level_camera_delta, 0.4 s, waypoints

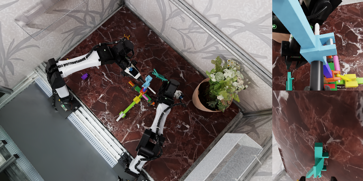R 187 1098 283, 10 76 64, -42 61 -67, 27. L 16 916 267, 68 49 -54, -69 18 -70, 15. Camera 1166, 0 98 21, 100 0 0

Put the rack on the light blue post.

R509545534499501500499 L500500500500500500485
